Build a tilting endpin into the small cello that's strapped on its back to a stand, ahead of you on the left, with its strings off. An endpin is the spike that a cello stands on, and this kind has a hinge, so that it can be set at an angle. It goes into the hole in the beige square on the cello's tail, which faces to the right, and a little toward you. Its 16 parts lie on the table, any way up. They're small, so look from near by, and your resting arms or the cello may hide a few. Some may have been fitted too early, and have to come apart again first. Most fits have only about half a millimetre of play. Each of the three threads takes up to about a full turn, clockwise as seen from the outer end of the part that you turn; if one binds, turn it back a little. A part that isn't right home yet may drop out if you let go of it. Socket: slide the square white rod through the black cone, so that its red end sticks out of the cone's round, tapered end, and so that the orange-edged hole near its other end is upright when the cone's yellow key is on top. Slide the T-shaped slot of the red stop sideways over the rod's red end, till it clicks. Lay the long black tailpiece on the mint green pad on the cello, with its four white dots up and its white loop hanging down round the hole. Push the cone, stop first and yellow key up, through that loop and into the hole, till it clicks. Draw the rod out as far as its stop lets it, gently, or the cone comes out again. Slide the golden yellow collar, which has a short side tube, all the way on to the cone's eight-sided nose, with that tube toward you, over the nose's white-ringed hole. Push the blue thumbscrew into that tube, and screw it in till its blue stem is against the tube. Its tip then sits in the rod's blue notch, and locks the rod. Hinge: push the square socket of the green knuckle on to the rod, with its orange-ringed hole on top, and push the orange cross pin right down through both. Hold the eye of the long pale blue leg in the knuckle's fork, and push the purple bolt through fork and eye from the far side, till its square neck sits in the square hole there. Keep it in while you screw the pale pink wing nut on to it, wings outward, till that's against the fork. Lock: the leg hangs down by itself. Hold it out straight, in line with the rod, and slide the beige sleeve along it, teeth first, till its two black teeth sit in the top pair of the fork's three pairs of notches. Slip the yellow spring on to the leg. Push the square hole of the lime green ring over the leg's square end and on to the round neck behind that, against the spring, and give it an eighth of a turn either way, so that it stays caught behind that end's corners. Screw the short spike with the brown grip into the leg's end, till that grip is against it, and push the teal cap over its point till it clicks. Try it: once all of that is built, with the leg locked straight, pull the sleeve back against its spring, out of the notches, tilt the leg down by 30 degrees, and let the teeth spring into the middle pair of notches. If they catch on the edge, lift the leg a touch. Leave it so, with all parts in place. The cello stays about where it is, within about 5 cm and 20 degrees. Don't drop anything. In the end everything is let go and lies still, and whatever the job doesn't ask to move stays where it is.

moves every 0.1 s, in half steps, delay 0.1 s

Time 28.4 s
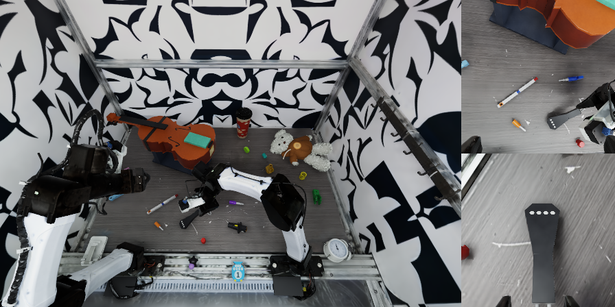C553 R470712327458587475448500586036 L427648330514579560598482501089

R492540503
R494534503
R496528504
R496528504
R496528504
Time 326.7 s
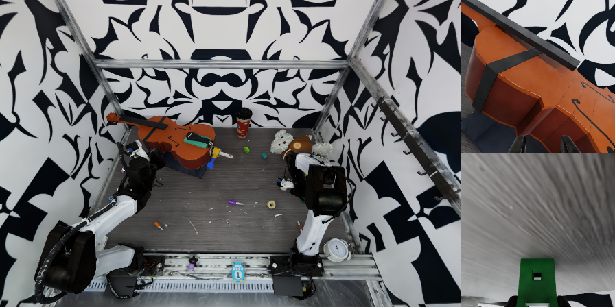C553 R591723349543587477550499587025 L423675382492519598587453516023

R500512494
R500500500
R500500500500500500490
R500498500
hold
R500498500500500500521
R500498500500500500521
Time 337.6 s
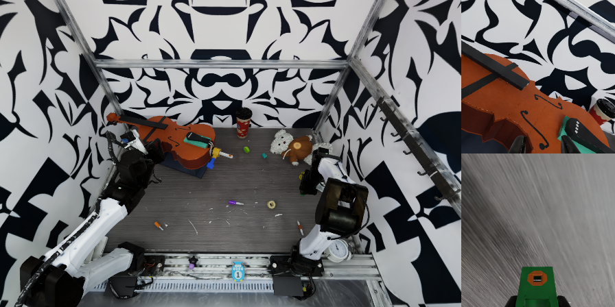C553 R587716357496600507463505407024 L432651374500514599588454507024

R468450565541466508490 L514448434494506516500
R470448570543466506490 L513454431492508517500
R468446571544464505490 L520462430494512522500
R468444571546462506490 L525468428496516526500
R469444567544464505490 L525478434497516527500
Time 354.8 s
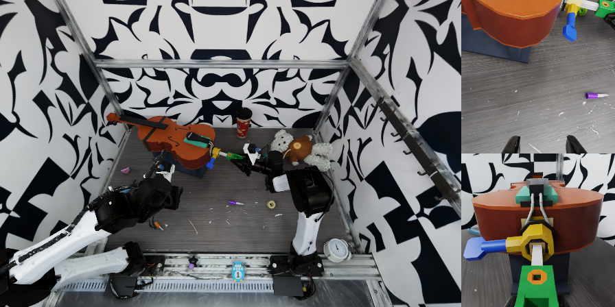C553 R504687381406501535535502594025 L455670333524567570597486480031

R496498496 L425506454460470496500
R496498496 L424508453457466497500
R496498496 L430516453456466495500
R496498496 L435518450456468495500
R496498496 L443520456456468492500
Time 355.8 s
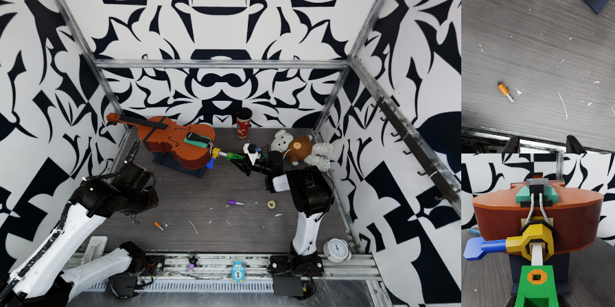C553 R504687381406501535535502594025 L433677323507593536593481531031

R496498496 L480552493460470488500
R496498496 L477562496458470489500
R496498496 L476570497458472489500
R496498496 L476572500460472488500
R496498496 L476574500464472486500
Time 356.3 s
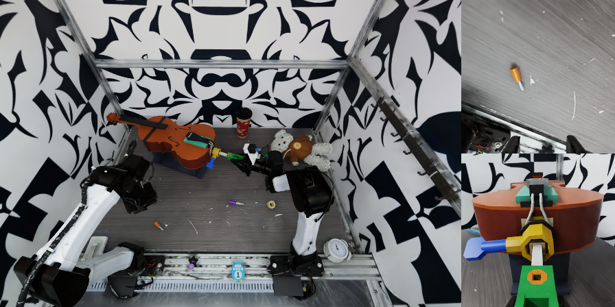C553 R504687381406501535535502594025 L428690324507599510582488556031

R496498496 L474576498467474486500
R496498496 L484552497478484488500
R496498496 L487552494481486488500
R496498496 L490552491482486487500
R496498496 L486560485478484488500
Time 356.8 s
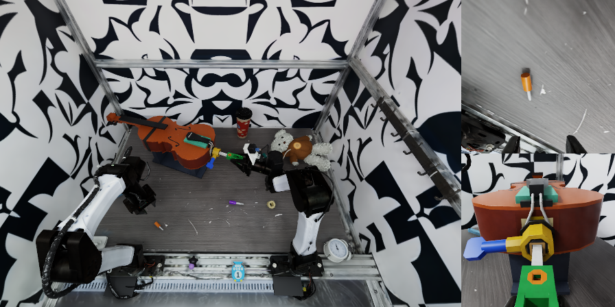C553 R504687381406501535535502594025 L423703326513599494570495571031

R496498496 L492540488484490491500
R496498496 L499530489493496493500
R496498496 L502526489497498494500
R496498496 L503530484494498495500
R496498496 L503526484493498496500
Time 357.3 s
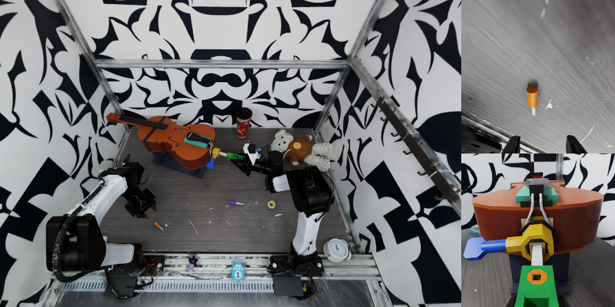C553 R504687381406501535535502594025 L422712325517598488565498576031

R496498496 L504522487494498497500
R496498496 L502518486494498497500
R496498496 L501516484494496497500
R496498496 L501516484494496497500
R496498496 L501516484493496496500
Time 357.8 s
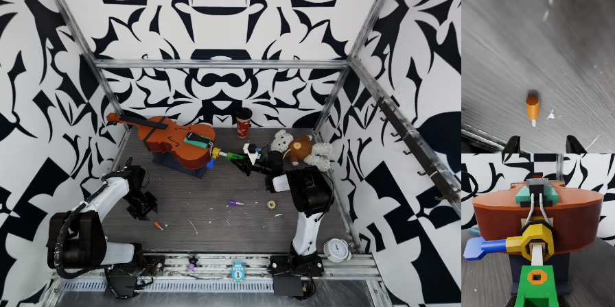C553 R504687381406501535535502594025 L422717324518598488565497576031

R496498496 L501510484493496496500
R496498496 L502504486493498499500
R496498496 L501500484493498499500
R496498496 L502500483493498499500
R496498496 L500500482493498499500
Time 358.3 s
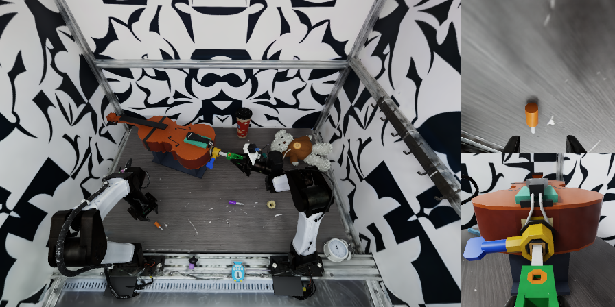C553 R504687381406501535535502594025 L422719325519597488564497577031

R496498496 L500498482493498499500
R496498496 L502498483493498499500
R496498496 L502496486493498499500
R496498496 L501496487
R496498496 L500498492
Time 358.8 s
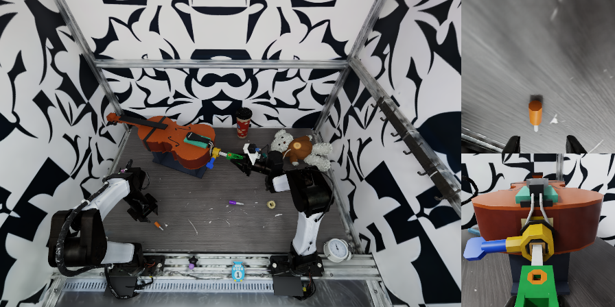C553 R504687381406501535535502594025 L422719323519597486564498577031

R496498496
R496498496
R496498496
R496498496
R496498496
R496498496 L506518497
R496498496 L508532494
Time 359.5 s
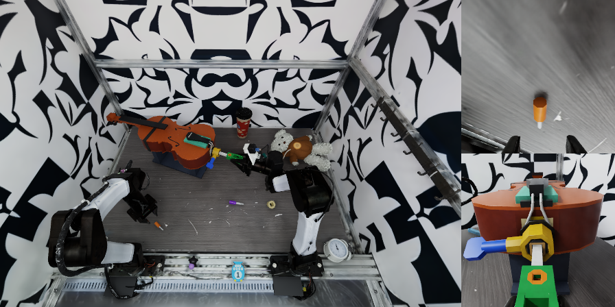C553 R504687381406501535535502594025 L422719322520597484563500578031

R496498496 L510534495501500499500
R496498496 L510532504
R496498496 L510530509
R496498496 L509532508504502498500
R496498496 L509528508
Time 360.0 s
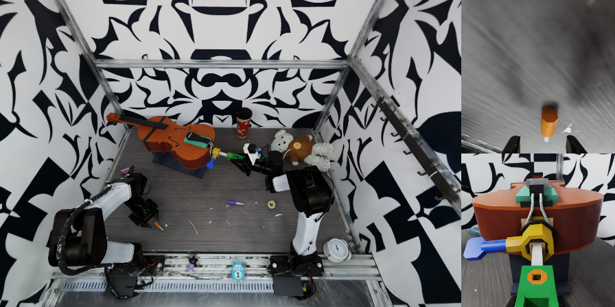C553 R504687381406501535535502594025 L423725319521596483562501579031

R496498496 L508524510
R496498496 L508522510
R496498496 L508522510
R496498496 L506524508
R496498496 L506518508
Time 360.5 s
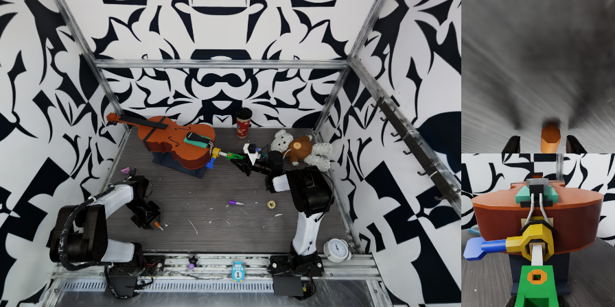C553 R504687381406501535535502594025 L424729319521596483561500579031

R496498496 L505512510
R496498496 L505506510
R496498496 L505506507
R496498496 L505506507
R496498496 L505506507
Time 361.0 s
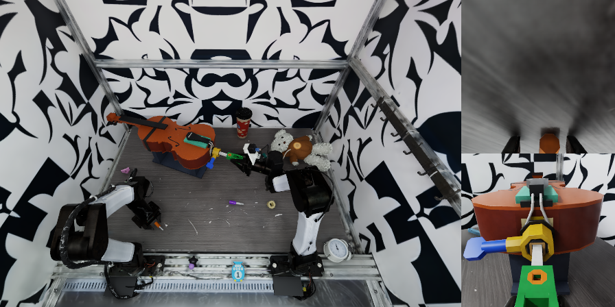C553 R504687381406501535535502594025 L424730319521596484561500579031

R496498496 L503504506500502500468
R496498496 L503504506500502500468
R496498496 L503504506501502501488
R496498496 L502504504501502501489
R496498496 L500504503501502501489
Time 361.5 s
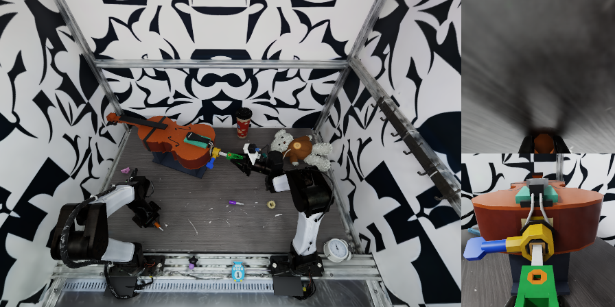C553 R504687381406501535535502594025 L424730319522596484561500579012

R496498496 L500504503501502501489
R496498496 L500504503
R496498496 L500504503
R496498496 L500504503
R496498496 L500504503
R496498496 L500504503
R496498496 L500504503
R496498496 L500504503
R496498496 L500504503
R496498496 L500470503
R496498496 L499436501501500501490
R496498496 L509404519510510507490
R496498496 L520384537519520512490
R496498496 L532396539523530516490
R496498496 L533412535524530519490
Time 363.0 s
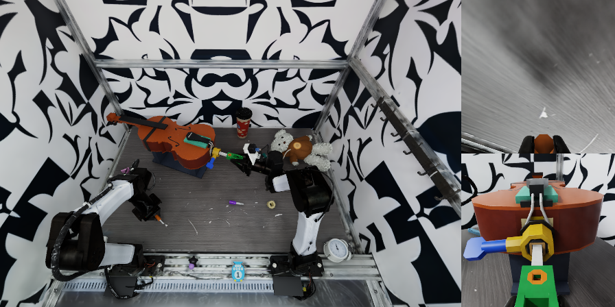C553 R504687381406501535535502594025 L428717325519598490568494573012

R496498496 L534426534526530518490
R496498496 L539428540532530518490
R496498496 L544428547536528517490
R496498496 L545426551540528515490
R496498496 L545426554545528513490
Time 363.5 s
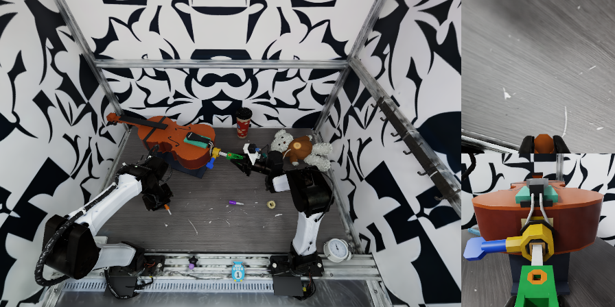C553 R504687381406501535535502594025 L439705332511599503584489553012

R496498496 L547428558546526512490
R496498496 L549428563549526512490
R496498496 L552426571550528510490
R496498496 L555428576552528512490
R496498496 L557432581552528512490
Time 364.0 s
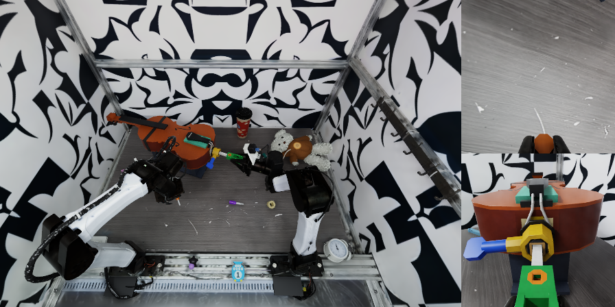C553 R504687381406501535535502594025 L450694339508597523593485532012

R496498496 L539448565543520509490
R496498496 L540444566544520508490
R496498496 L547438570547522507490
R496498496 L544440564541520505490
R496498496 L553434569545520503490
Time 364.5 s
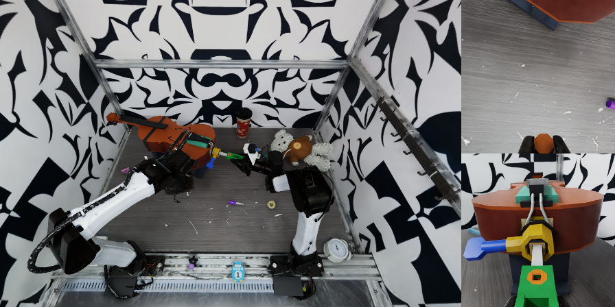C553 R504687381406501535535502594025 L460688347508591540598485514012

R496498496 L555430571547520505490
R496498496 L552434565544518502490
R496498496 L556430569547520502490
R496498496 L558426573551520503490
R496498496 L553428567547518502490
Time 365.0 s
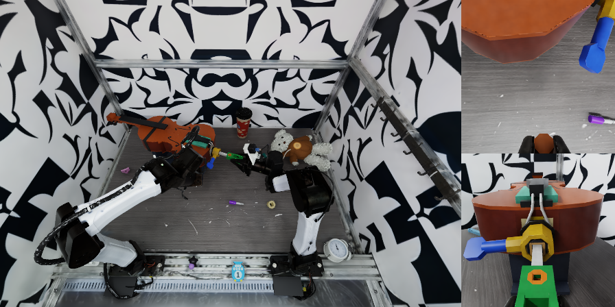C553 R504687381406501535535502594025 L469683354512583554599487498012

R496498496 L560424571550518499490
R496498496 L562418575552516499490
R496498496 L559420569548514498490
R496498496 L566418570551514497490
R496498496 L569414573554514494490
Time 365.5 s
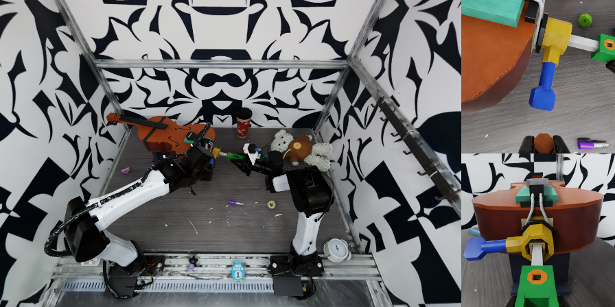C553 R504687381406501535535502594025 L479678363518572567598491484012

R496498496 L564416569551514495490
R496498496 L569414573553514492490
R496498496 L573410577556514491490
R496498496 L569410570553510489490
R496498496 L570416569556510489490
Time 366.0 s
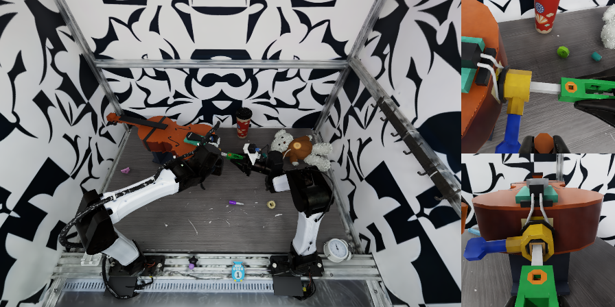C553 R504687381406501535535502594025 L490675372525558578596496472012

R496498496 L564418563555508487490
R496498496 L558422561555508487490
R496498496 L542432546543504488490
R496498496 L527450533535502491490
R496498496 L515466522526500492490
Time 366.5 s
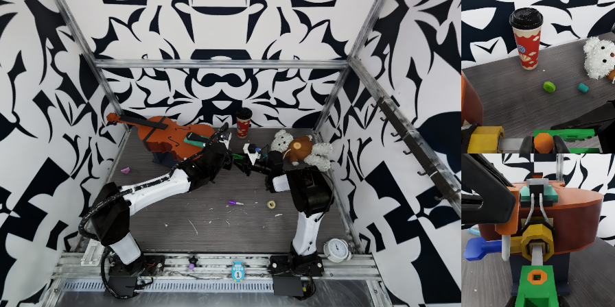C553 R504687381406501535535502594025 L501671381533540585593500464012

R496498496 L511480518522498493490
R496498496 L509488517519498493490
R496498496 L508488515519498493490
R496498496 L508484515519498493490
R496498496 L508480515518498492490
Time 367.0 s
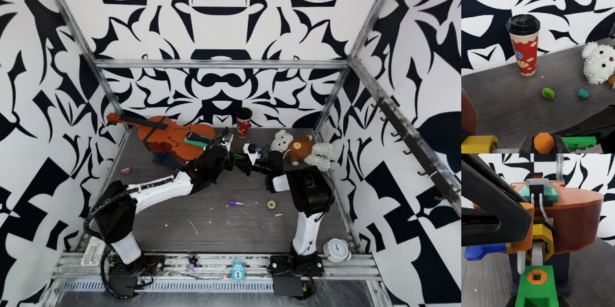C553 R504687381406501535535502594025 L502674382534536587593501463012

R496498496 L508480515517498493490
R496498496 L505482512515498495490
R496498496 L503480511514498496490
R496498496 L502480510511498497490
R496498496 L502482510511498497490
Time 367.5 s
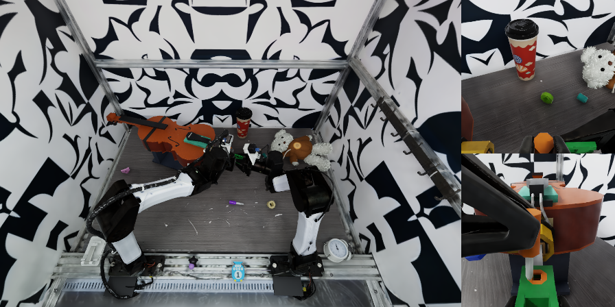C553 R504687381406501535535502594025 L503674383535532588593501463012

R496498496 L502480510511498497490
R496498496 L502480510511498497490
R496498496 L500482508510496498490
R496498496 L499484507508496497490
R496498496 L499486504506498497490
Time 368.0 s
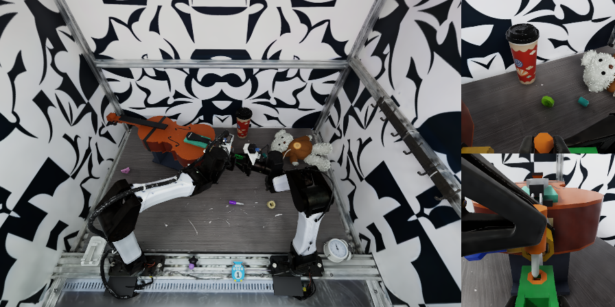C553 R504687381406501535535502594025 L503673384535529589593502463012

R496498496 L500492500
R496498496 L500498500
R496498496
R496498496
R496498496
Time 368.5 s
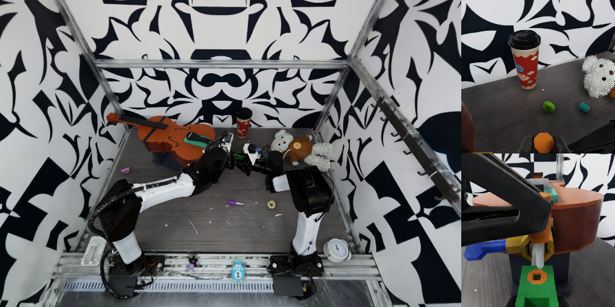C553 R504687381406501535535502594025 L503672384534527590593502464012

R496498496 L497504500
R496498496 L494506500
R496498496 L494506500
R496498496 L497504500
R496498496
R496498496 L499498501
R496498496
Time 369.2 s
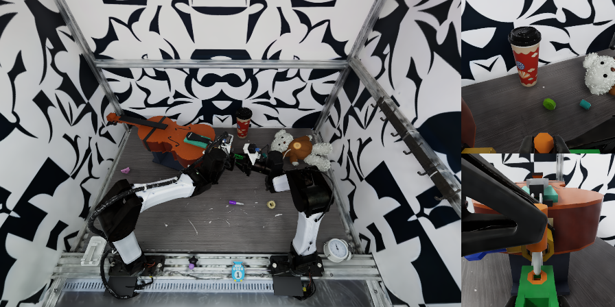C553 R504687381406501535535502594025 L503673384534528590593502464012

R496498496
R496498496
R496498496 L499500501
R496498496
R496498496
R496498496
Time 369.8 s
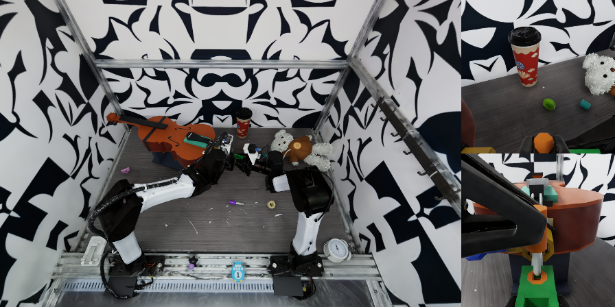C553 R504687381406501535535502594025 L503673384534527590593502464012

R496498496 L501500499
R496498496
R496498496
R496498496 L500500500
R496498496
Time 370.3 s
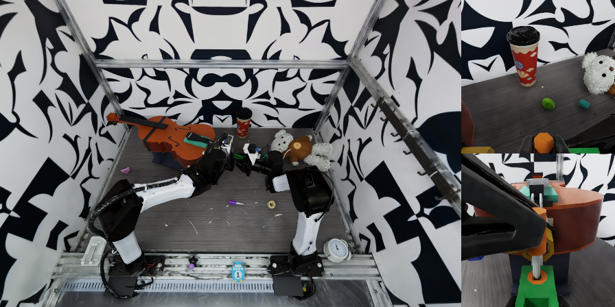C553 R504687381406501535535502594025 L503674384535528590593502463012

R496498496 L500502500
R496498496
R496498496 L500504500
R496498496 L500506500
R496498496 L500510500
R496498496 L500518500499498501490
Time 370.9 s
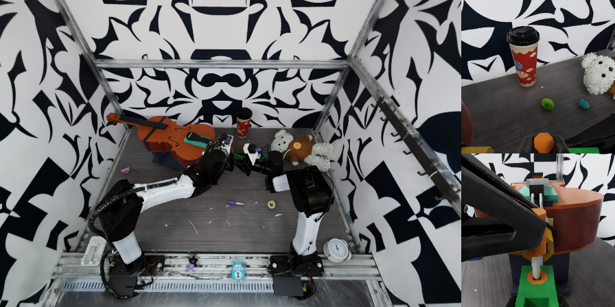C553 R504687381406501535535502594025 L503674384535527590593501463012

R496498496 L500518500
R496498496 L500524500497500503490
R496498496 L499530501
R496498496 L500532500496500504490
R496498496 L500536500495500506490
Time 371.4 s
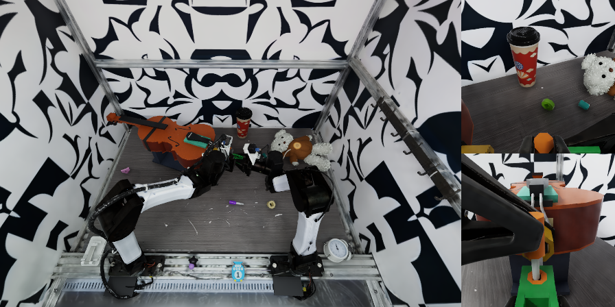C553 R504687381406501535535502594025 L503675384535526590593501463012

R496498496 L501538501495500506490
R496498496 L501544501495498506490
R496498496 L500548500495500506490
R496498496 L501542499495500506490
R494498497 L500532497495500506490
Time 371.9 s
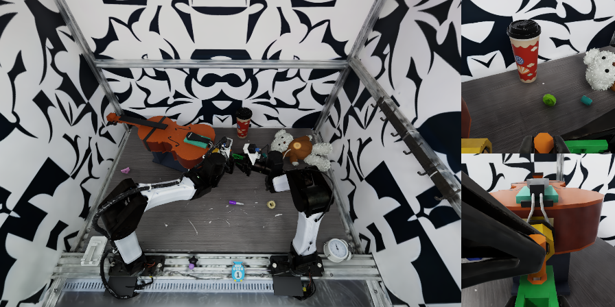C553 R504687381406501535535502594025 L503679384535527590593502464012

R496498499 L500532497493500507490
R497498497 L500532497493500507490
R496498499 L500532497493500507490
R496498499 L500530497493500507490
R496498499 L500528497493500507490
R497498497 L500526497495500506490
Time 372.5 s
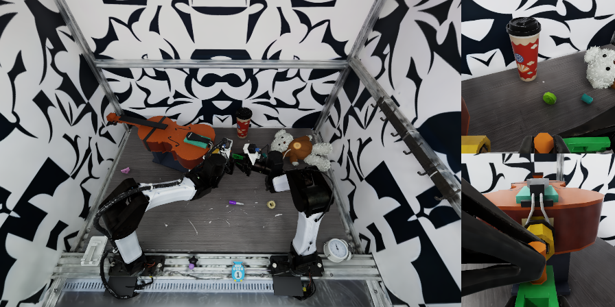C553 R504687381406501535535502594025 L503680384535527590593502464012

R496498496 L499524499495500506490
R496498496 L499524499495500506490
R496496496 L499522499495500506490
R496496496 L499522499495500506490
R496496496 L499522499495500506490
R496496496 L500500500500500500490
R496496496
R496496496
R496496496
R500498500500500500517
R504500501500502500517
R504500501500502500516
R512500505
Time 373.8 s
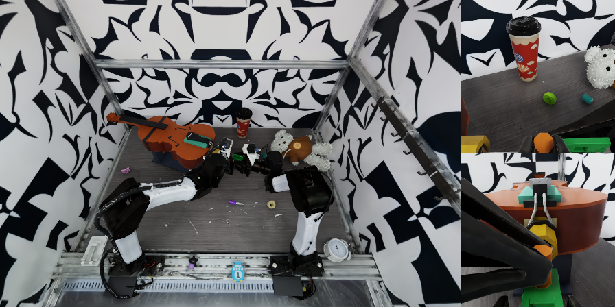C553 R503688381406501534534502594040 L503680384534527590593502464012

R540502498
R567502488
R585502477 L501500499500500500517
R592498470499504499500 L501500499500500500517
R561490453494504489495 L501500499500500500514
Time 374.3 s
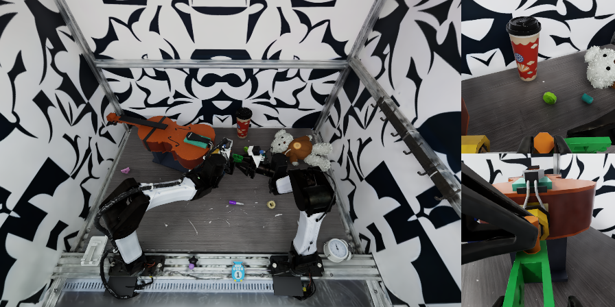C553 R510691380407502537537505593041 L503681384534528590593502464020

R535490440489506482495 L501484501
R511508437480508471500 L493468478
R501536442473510462500 L485452454
R498560452468512458500 L469432442498496493500
R505572456467512456500 L457412440494492489500
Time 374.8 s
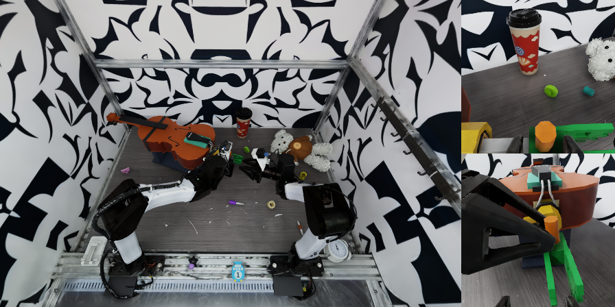C553 R513687371409514539540506591037 L501682380534531589593504463027

R511564464471510460500 L454400458495486485500
R509554463475506459500 L437398478491478481506
R510538466481504459500 L427402491486470477506
R511524470487502461500 L432406501486470477500
R511524467487498461500 L421400501487466475500
